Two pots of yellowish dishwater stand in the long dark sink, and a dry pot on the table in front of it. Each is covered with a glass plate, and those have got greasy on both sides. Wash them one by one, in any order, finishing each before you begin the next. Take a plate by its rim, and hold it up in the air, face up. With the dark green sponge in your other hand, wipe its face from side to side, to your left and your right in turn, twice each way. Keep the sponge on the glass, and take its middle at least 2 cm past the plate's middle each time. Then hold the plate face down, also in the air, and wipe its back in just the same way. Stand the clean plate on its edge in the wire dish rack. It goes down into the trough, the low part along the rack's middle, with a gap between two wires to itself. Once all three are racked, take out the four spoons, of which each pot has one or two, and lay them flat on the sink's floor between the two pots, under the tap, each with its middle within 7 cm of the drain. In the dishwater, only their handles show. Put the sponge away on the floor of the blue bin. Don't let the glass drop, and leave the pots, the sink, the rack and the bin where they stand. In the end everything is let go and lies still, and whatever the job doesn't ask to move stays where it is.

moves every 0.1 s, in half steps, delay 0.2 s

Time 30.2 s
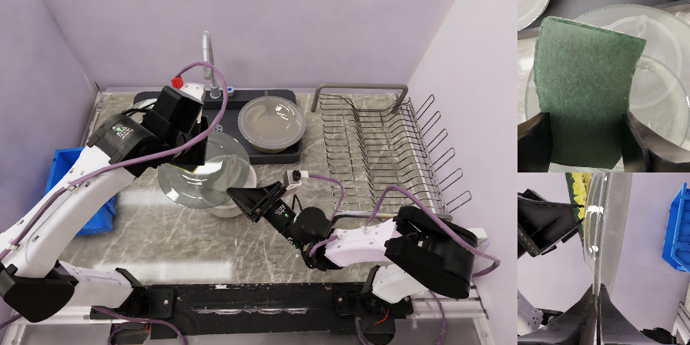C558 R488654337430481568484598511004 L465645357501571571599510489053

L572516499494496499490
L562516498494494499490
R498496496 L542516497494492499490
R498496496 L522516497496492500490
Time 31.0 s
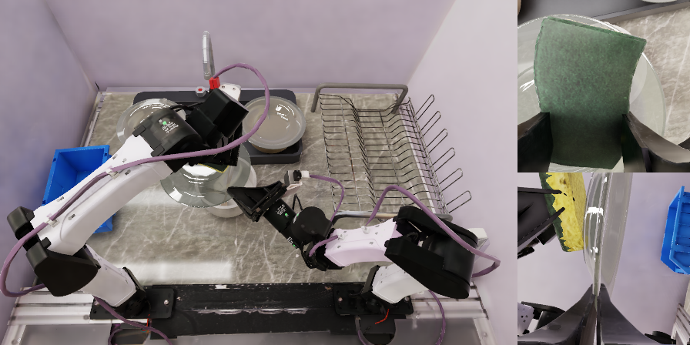C558 R489655338431481570484598510004 L481645358502571571599510487053

R498496496 L429516493494498503490
R500496498 L408514493495498505490
R502494502 L404512492497500506490
R502494504 L416514490495504507490
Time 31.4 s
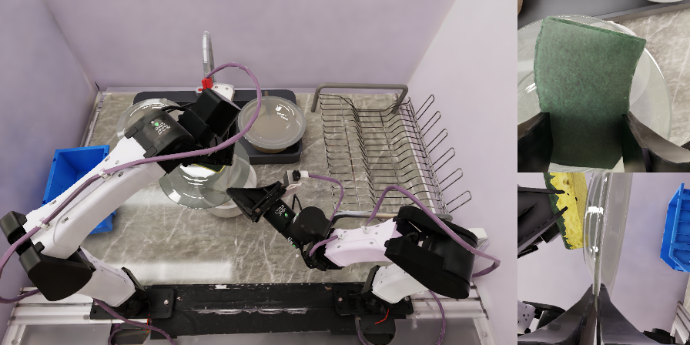C558 R488655337429482568484598510004 L477646358502571571599508489053

R502496504 L445516493495506505490
R502496502 L465514494496506502490
L490516497496506502490
L501516496496506502490
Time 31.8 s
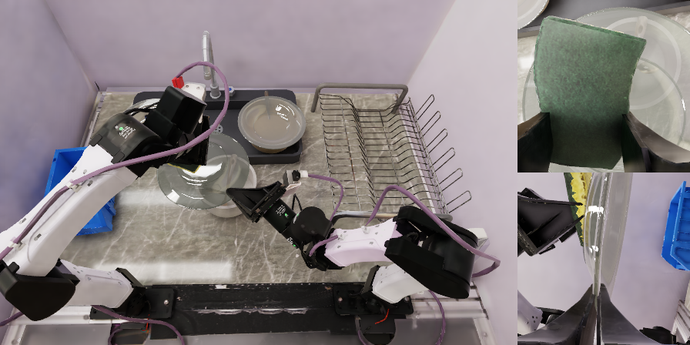C558 R488654337429481568484598510004 L464645357500571570599510491053

L522516497496504502490
L540516497
L561516501
L577516501
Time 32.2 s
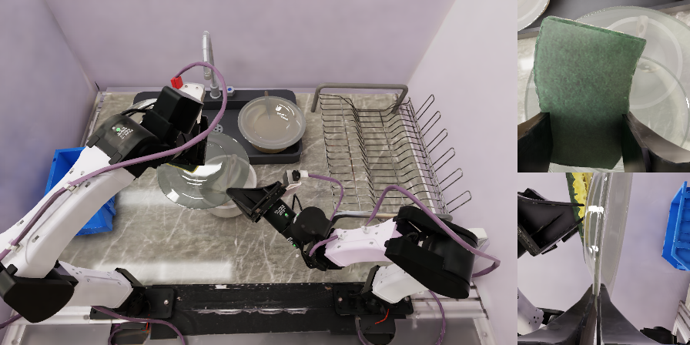C558 R488654337429481568483598510004 L465645357500571571599510489053

L573516501494498499490
R498498496 L564518498494494499490
R497498494 L538516497494494499490
R498496496 L520516496494494501490
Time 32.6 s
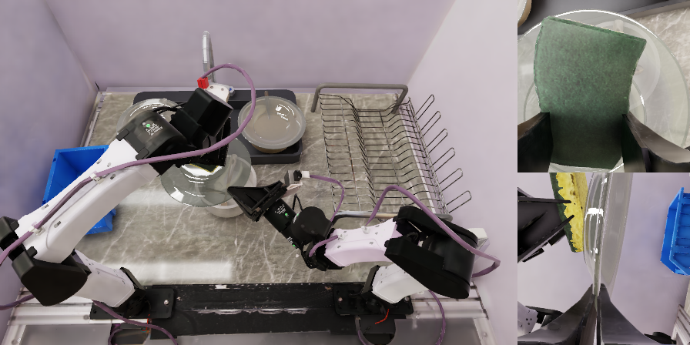C558 R489655338431482570484598510004 L477645358503570571598511485053

R498496496 L507516495494494501490
R498496496 L499502494494494503490
R497496494 L493486495494496503490
R498498496 L485468494
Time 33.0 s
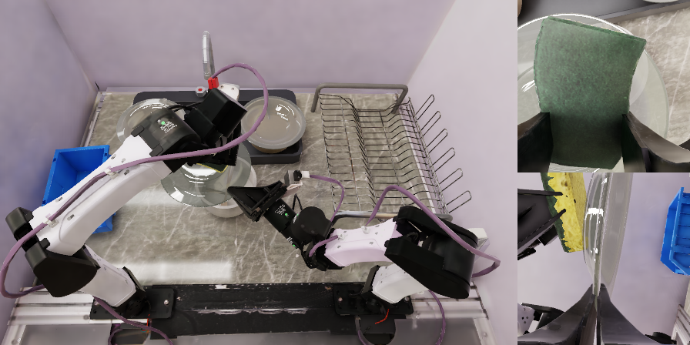C558 R489655338431482570484598510005 L481645358502571571599510487053

L477454493
R500504502 L477468491
R500508504 L481492492495498505490
R500508504 L483514492493498507490
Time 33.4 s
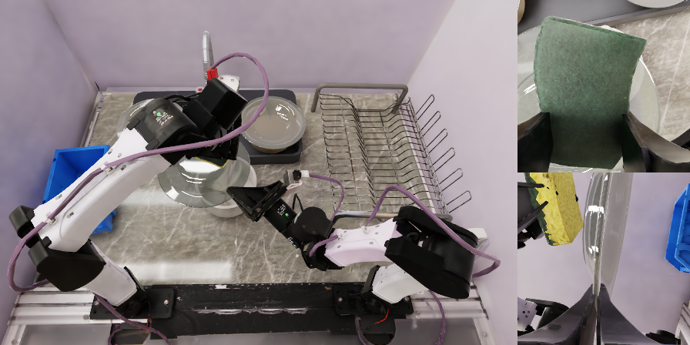C558 R489653337430479568482598511004 L481639358503570571599509487053

R498508502 L487518496493498507490
R498508502 L490516497495498505490
R499508504 L490516499495498505490
R500508504 L492514499494498503490
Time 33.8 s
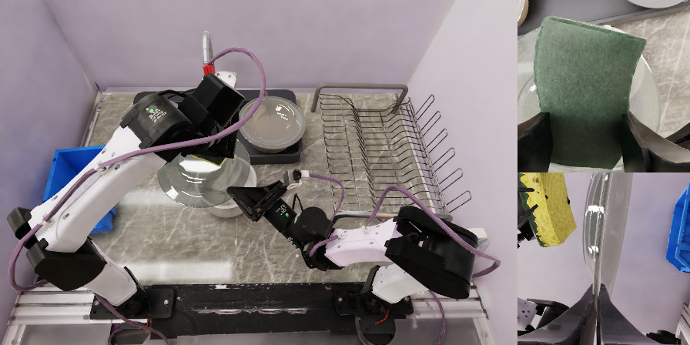C558 R489653337430479568482598511005 L480637357503570571599509487053

R500508504 L492514501
R500508502 L494512501
R500504500 L500510500
L502506498
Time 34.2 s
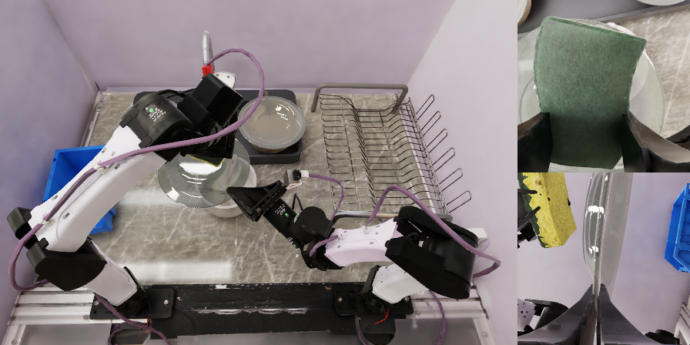C558 R488654337430480568483598511005 L479638357501571570599511488053

L504502498
hold
hold
hold
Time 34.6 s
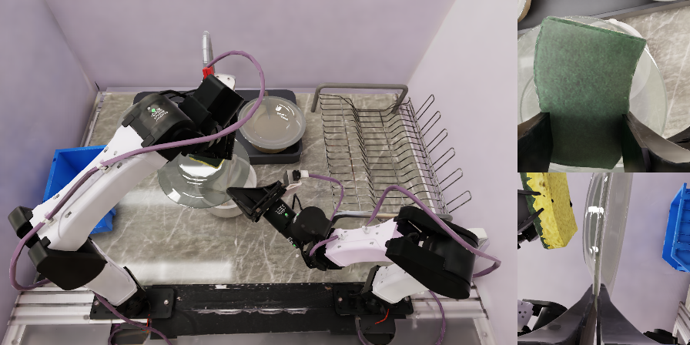C558 R488654337430481569484598510005 L479639357500572569599511488053

R519510504501508488496 L477494507502500502490
R535522506501516474496 L449490514502500504490
R547532508499520462496 L422486524503500508490
R556548511498524454496 L408474525507502507490
R548574512494522450496 L422466520511506505490
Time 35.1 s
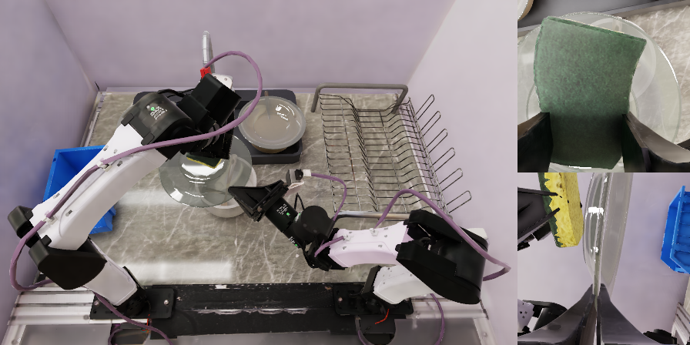C558 R490652337431482570486598512005 L475641358498574567599513489053

R548588516490522449496 L422468518509510507490
R551598518485522445496 L426472521509510507490
R555600519485522443496 L423472526509510507490
R567590520483526446496 L419472526509510507490
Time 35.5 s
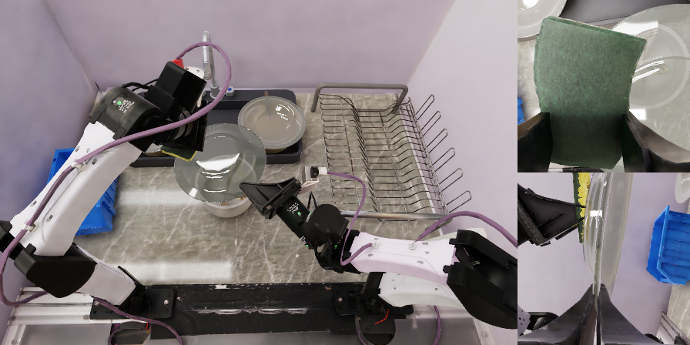C558 R497649337436488576498599514005 L461639362494574567598516492053

R575580521482530450496 L419468526509512507490
R579574520480532452496 L421468528509512507490
R583560522479534456496 L423468528511512509490
R586548526479536460496 L425466527511514509490
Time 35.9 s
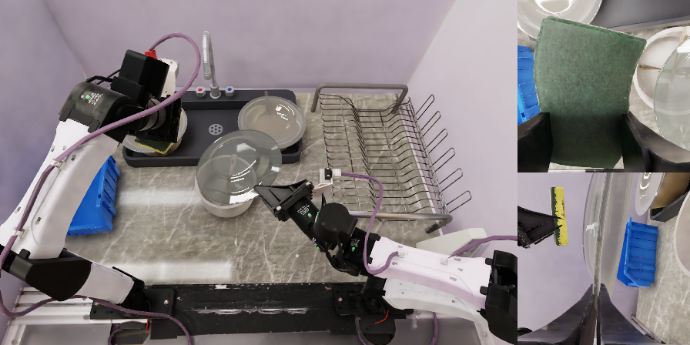C558 R506654338443502582516598508005 L446638365490574567598519493053

R586534526479538464496 L425462529513514508490
R592524527478542470496 L450464520513514506490
R600520526476546473496 L480464515515514504490
R590522523477544477496 L505464511514514502490
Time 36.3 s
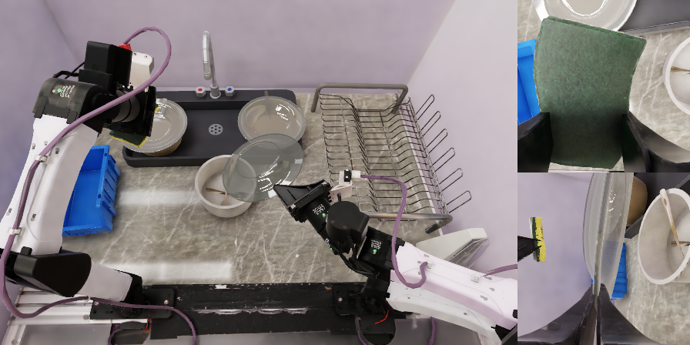C558 R517655340456514588528596499005 L432638369488575565597523493053

R596522524477546479496 L509464511516510500490
R600522524477548479496 L507464509516508500490
R591524523477544481496 L507464509516506500490
R598516524477548481496 L507466507514506500490
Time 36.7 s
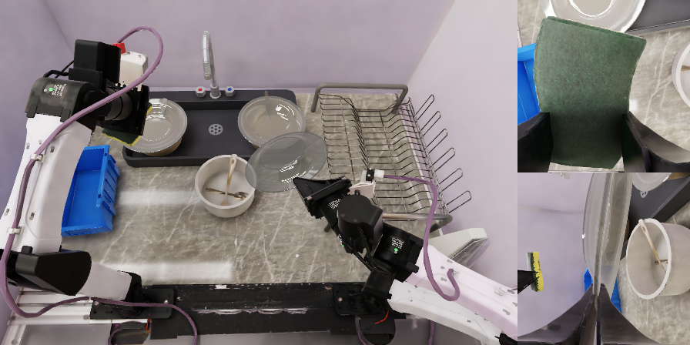C558 R528652343472522593531594487005 L430638370489575566597524490053

R602512524478548483496 L506470503512504499490
R593514521478544483496 L504480501508502499490
R599514522476546483496 L502492500
R601516522473546481496
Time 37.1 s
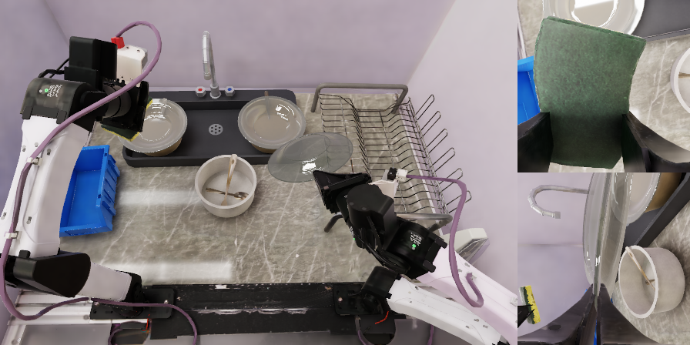C558 R540648345489529595528593475005 L431634371490570570596524489053

R597516518474542483496 L500506502
R597518520470540484496 L500506502
R595522517464536484496 L498506502
R587524516462532485496 L498506500
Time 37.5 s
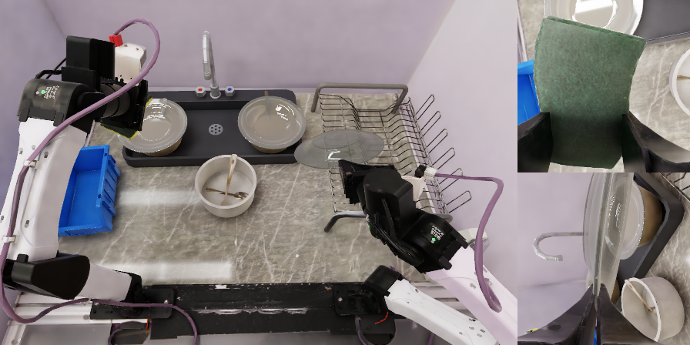C558 R555643349509534594522591465005 L431632370491569571596524489053

R586524514456528487496 L498506500
R584528510450522490496 L500506500
R577530507451516492496 L500506500
R579534502443512495496 L498506500
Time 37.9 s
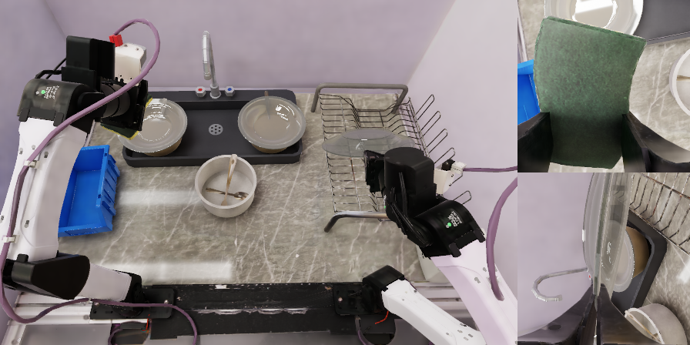C558 R569639352526543587514587453005 L431632370491569571596524489053

R574538497435506498496 L500506500
R552542494441500499496 L500506500
R551542490440496503496 L498506500
R548548484434490508496 L498504500
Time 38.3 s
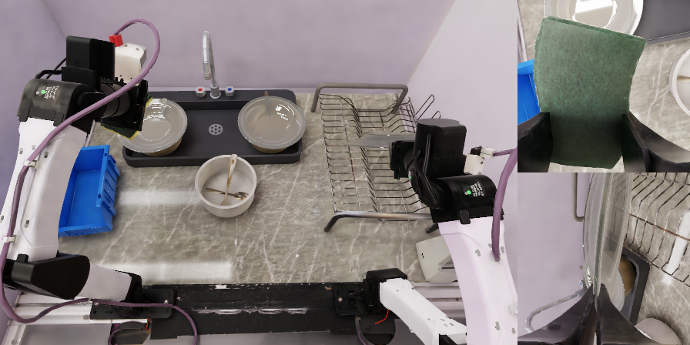C558 R583637355536557574506577437005 L431632371491569571596524489053

R553550485429490513496
R557552487431494511496
R538558481435492512496
R513558472447488511496
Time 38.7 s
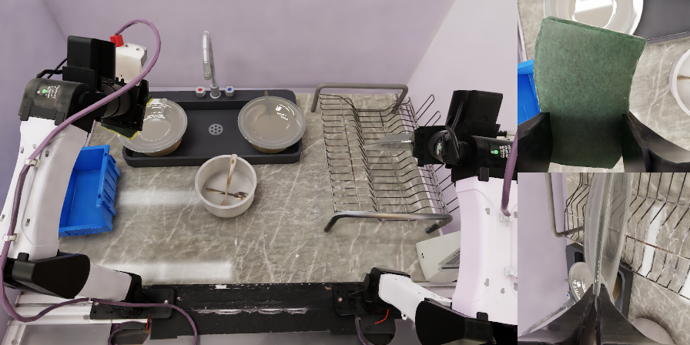C558 R594636358536571560502564423005 L431633371491570571596524489053

R503562471455490510496
R498566470461492509496
R499566476463494509496
R502566482463496507496
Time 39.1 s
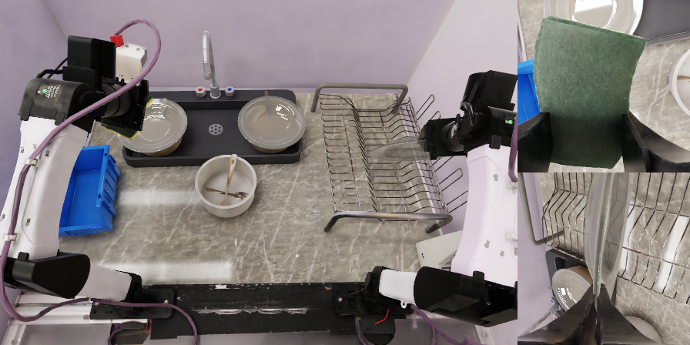C558 R598638359533580551502553415005 L431633371491570571596524489053

R504568483463496507496
R504566481463498507496
R504566479465498506496
R503562477465498506496
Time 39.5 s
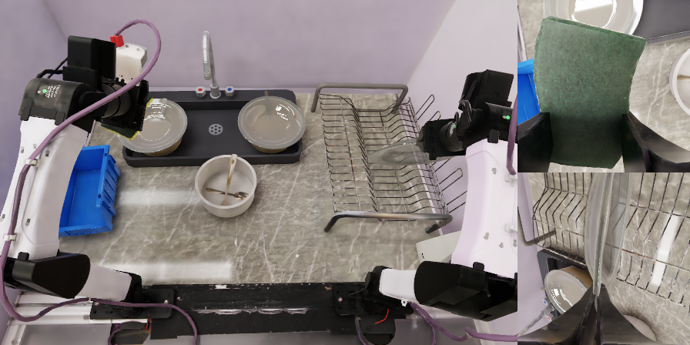C558 R599641359532582547502549413005 L431633371491570571596524489053

R503558475466498506496
R501554474468498506496
R501552472468498506496
R499548472470498506496
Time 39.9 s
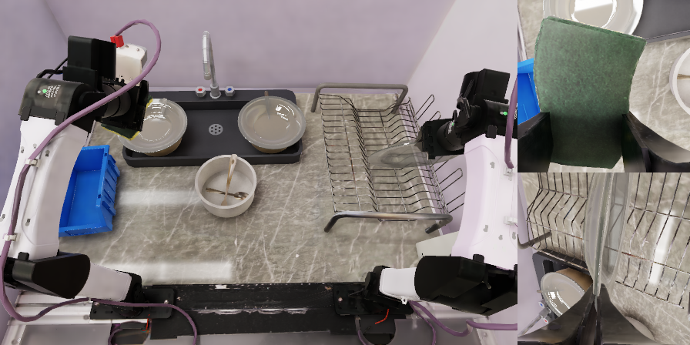C558 R599643360531584545502547412005 L431633371491570571596524489053

R499548472470498506496
R499546472472498505496
R497536472476498505496
R495524474484498504496
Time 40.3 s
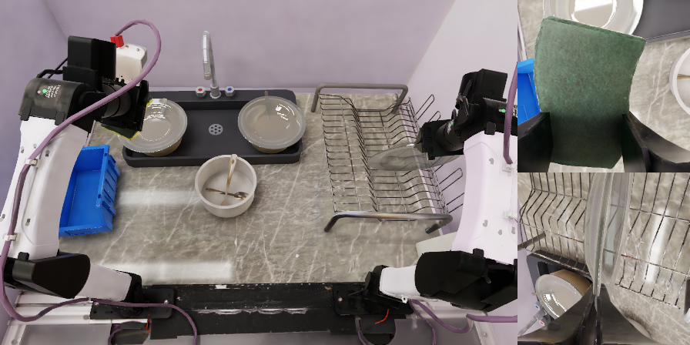C558 R600645360530586541502543410005 L431633371491570571596524489053

R495516478488500503496
R496512486492500501496
R497508492
R498506496
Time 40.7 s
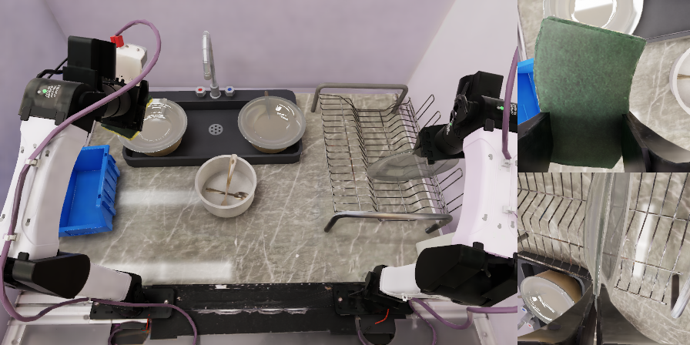C558 R600648358529589535502536407005 L431633371491570571596524489053

hold
hold
hold
hold
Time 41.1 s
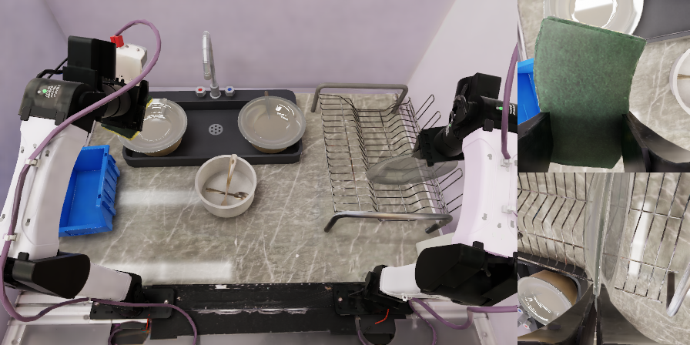C558 R599649357528590534502534406005 L431633371491570571596524489053

hold
R506510501
R510520499500500498496
R510530499
R510526501
R510518501512500497496
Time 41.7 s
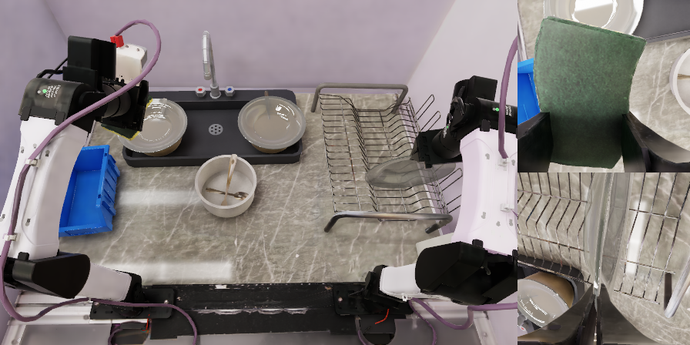C558 R599653356528591531502532405005 L431633371491570571596524489053

R508516497514498496496
R506506497514498496496
R504504498514498496496
R502506498512498499496
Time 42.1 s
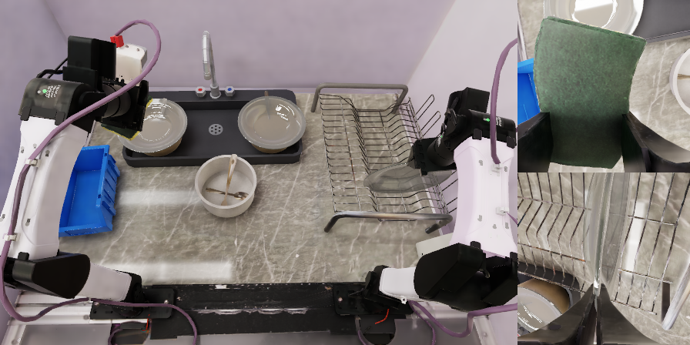C558 R600658355529590532501533406005 L431633371491570571596524489053

R502510498512498499496
R502504500510498499496
R502502498510496501496
R500502496510496501496
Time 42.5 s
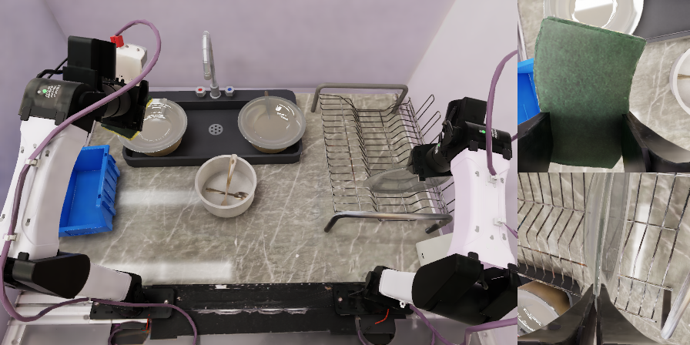C558 R600661354530589535501536407005 L431633371491570571596524489053

R499506494512496501496
R497504494512496501496
R498502496508496501496
R498500500506496501496
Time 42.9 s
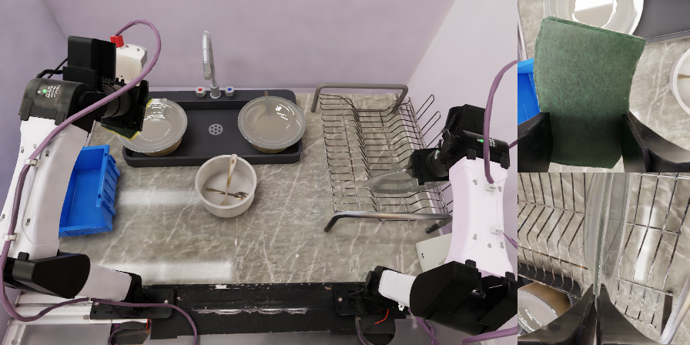C558 R601662353530587538501540408005 L431633371491570571596524489053

hold
hold
hold
hold
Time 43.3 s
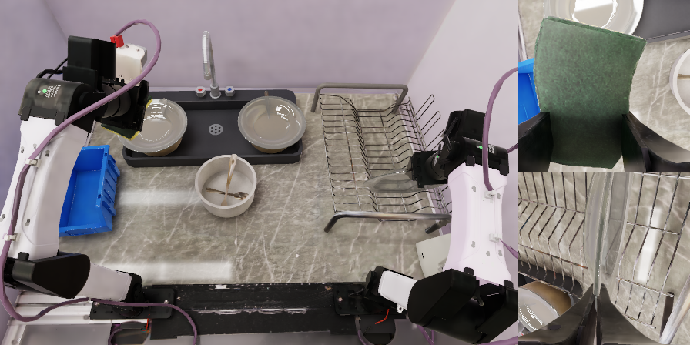C558 R601663353530587540501542409005 L431633371491570571596524489053

R500498502502496502529
R500498502502498500529
R498498502500498500524
R496506497
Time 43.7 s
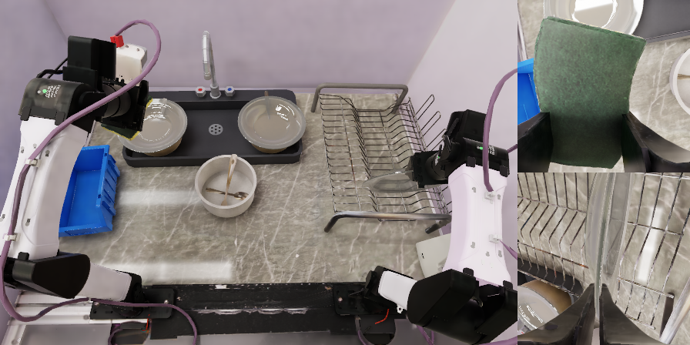C558 R601662353530586542502543410019 L431633371491570571596524489053

R495510495494498503500
R495508495494498503500
R495508495494500503500
R488482483494500503500
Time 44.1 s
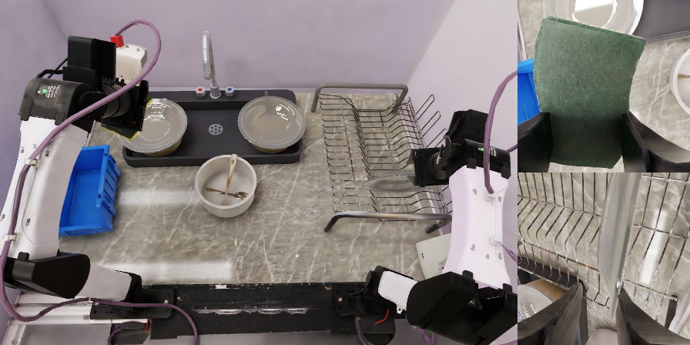C558 R601661354530585543503545411032 L431633371491570571596524489053

R480458470494500503500
R469428461498496500500
R460406457501492496500
R451426462503480490500
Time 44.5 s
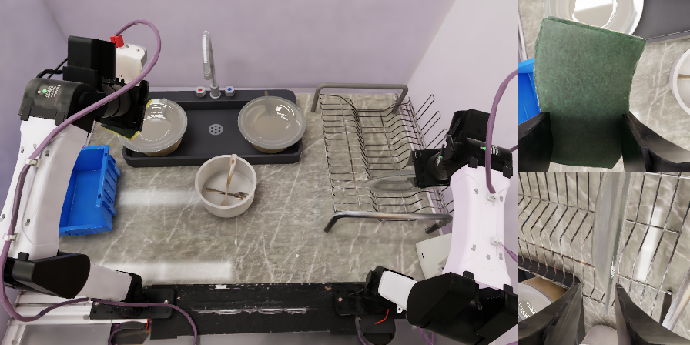C558 R600659352529586542503543410032 L431633371491570571596524489053

R450450468502470484500
R455478477503462475500
R462488489502458469500
R467492496506458465500
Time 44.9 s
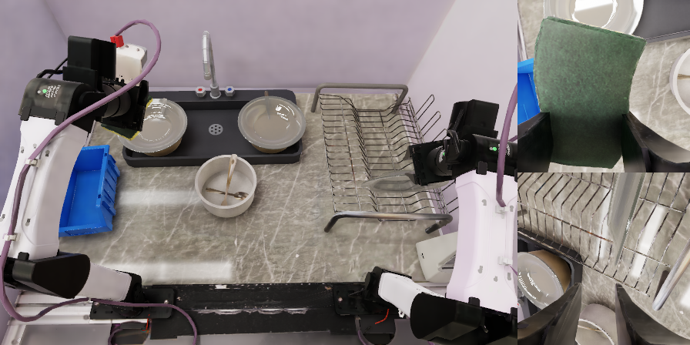C558 R591649349526583549516546413032 L431633371491570571596524489053

R470496502508458463500
R471498508510460463500
R471494512511460460500
R469494514513460458506
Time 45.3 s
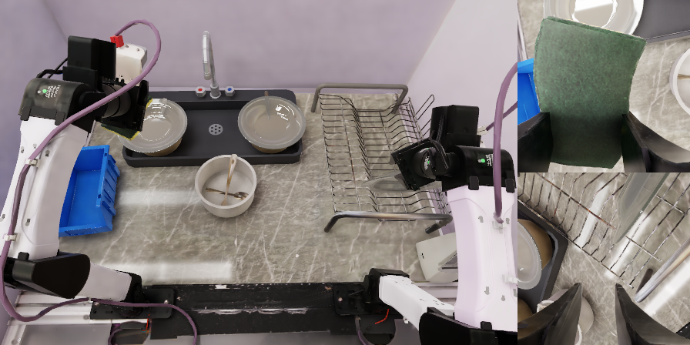C558 R583647347523579557543544421032 L431633371491570571596524489053

R466494516513462458506
R464494517513464458505
R460494519513464458500
R458494521513466456500
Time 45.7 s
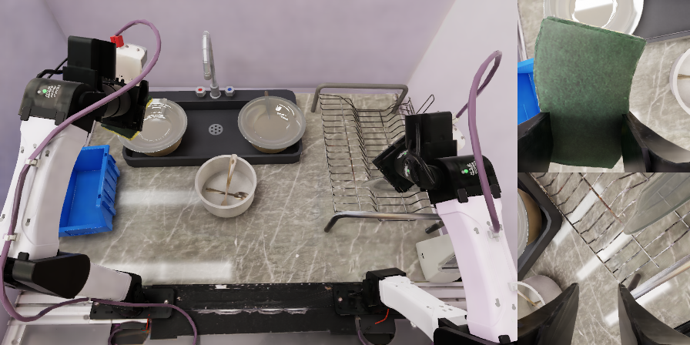C558 R574647348520573565568538437037 L431633371491570571596524489053

R454496522511466456500
R449498524511468456500
R447500527511468456500
R443502527511468456500
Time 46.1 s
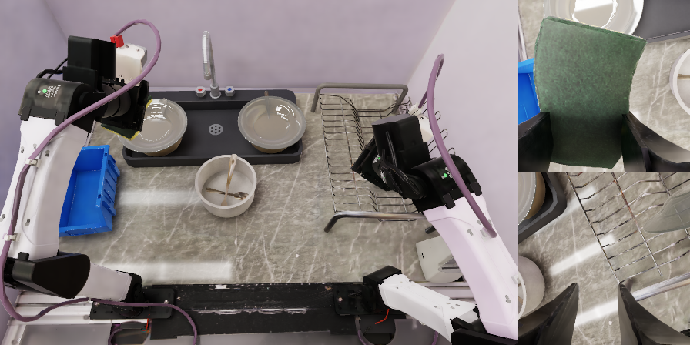C558 R563647349516567573586527457037 L431633371491570571596524489053

R439502528511468456500
R435500528513468456500
R433498528513468456500
R427494531513468458500
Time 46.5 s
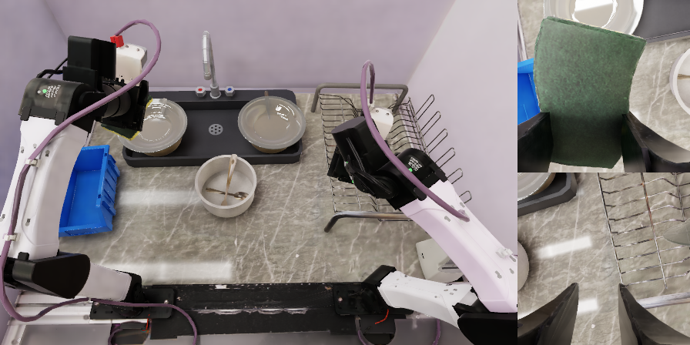C558 R550650351511564576597509478037 L431633371491570571596524489053

R423490532513468460500
R449478528515480474500
R445472529517478476500
R441470529517476476500
